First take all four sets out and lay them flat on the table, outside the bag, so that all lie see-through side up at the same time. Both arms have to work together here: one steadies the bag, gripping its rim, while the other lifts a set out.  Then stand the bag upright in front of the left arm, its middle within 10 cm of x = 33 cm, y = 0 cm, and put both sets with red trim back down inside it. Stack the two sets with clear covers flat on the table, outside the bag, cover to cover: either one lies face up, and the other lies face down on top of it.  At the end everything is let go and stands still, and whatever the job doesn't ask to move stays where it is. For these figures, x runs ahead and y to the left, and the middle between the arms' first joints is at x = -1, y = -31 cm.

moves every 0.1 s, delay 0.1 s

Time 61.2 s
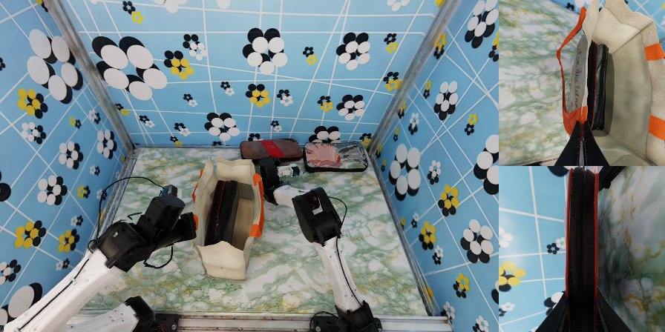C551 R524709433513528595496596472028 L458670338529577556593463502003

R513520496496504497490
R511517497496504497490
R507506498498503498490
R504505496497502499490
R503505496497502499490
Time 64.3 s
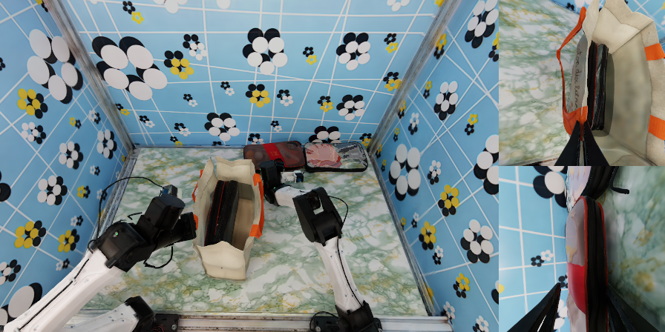C551 R531716428524541588498591458061 L458670338529577556593463502003

R484489469496493505500
R482478468497488506500
R475468468499483507500
R474447476500476507500
R472428489503469507500
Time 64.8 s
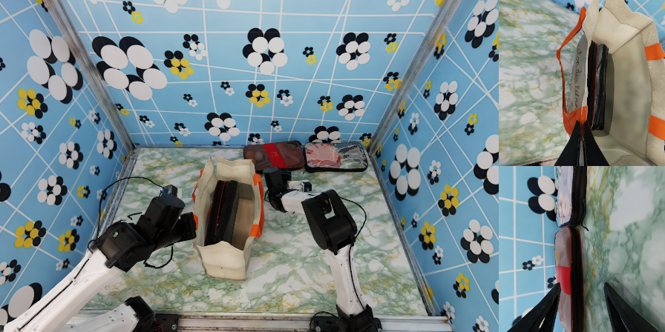C551 R538713410526552581503584445061 L458670338529577556593463502003

R469420487504465507495
R470424478504463506495
R471434465502463504492
R468440460501462503495
R467441457501463503492
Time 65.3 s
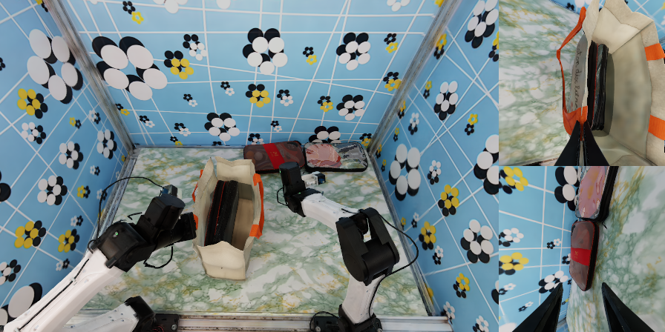C551 R538688397502554584517583446052 L458670338529577556593463502003

R468440455501463503495
R469440453501463503493
R470441450501463503495
R470443448500464503492
R471445446500464502495
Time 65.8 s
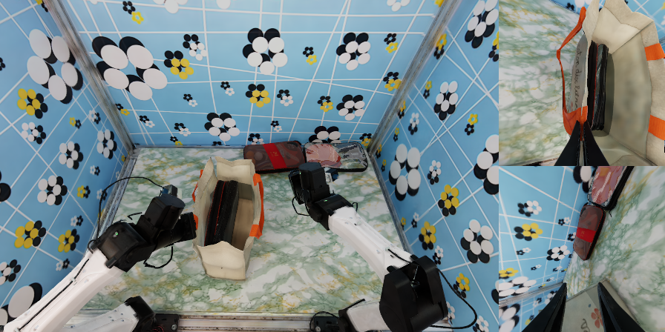C551 R538669377480557579534580451041 L458670338529577556593463502003

R469442447500463502493
R468436448501463503495
R458437452501463501494
R449443455500463499500
R439459467499465497500
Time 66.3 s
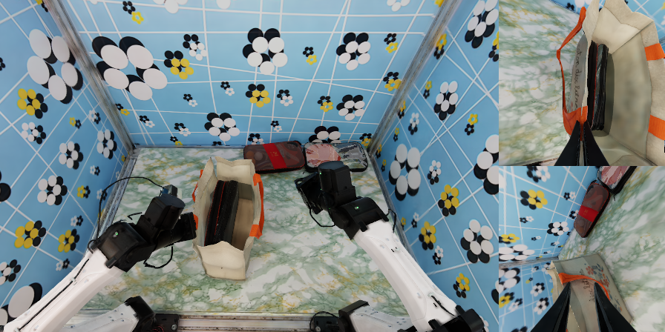C551 R535651360463564567552574458032 L458670338529577556593463502003

R432472476497467496500
R435483486497472496500
R436486492498476496500
R437483497500479497500
R439481500502481498500
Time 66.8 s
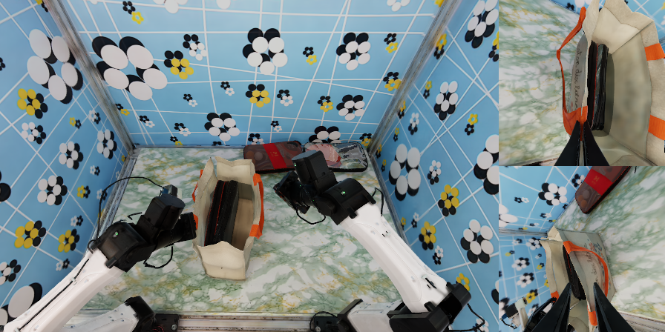C551 R516650354459577549573560467032 L458670338529577556593463502003

R438482502501482498500
R437485501501482498500
R447484501501484501500
R449487499500485502500
R450487498499485501500
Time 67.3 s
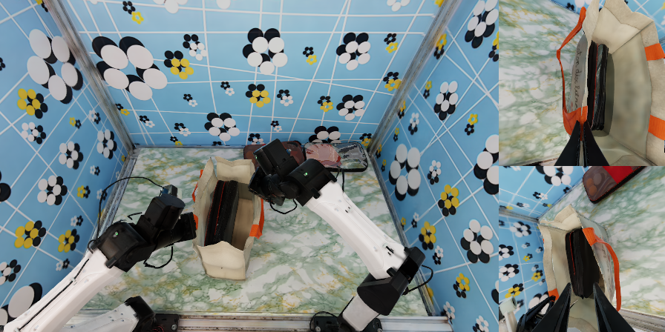C551 R502650356465584541584548474032 L458670338529577556593463502003

R444490499499484500500
R443498497498484498500
R454516495497486494500
R462527493496488491500
R469526493497490493500
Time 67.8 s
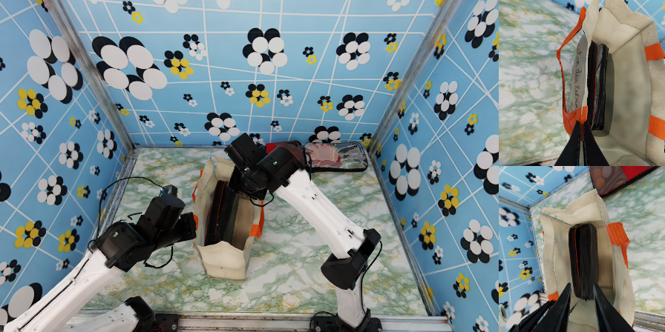C551 R490654357475590535592533480032 L458670338529577556593463502003

R470527495498492494500
R471526497499493495500
R470526498499493496500
R470519498499493500500
R470516498499494501504
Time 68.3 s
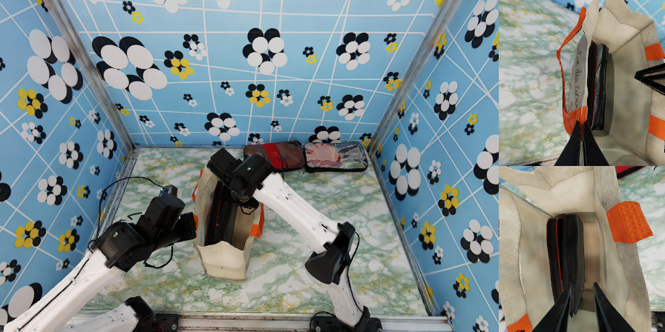C551 R489667357494595531597513481032 L458670338529577556593463502003

R471512498499494503500
R470513498499494503500
R469514497498494504500
R469511497498494505500
R469508497498494507500
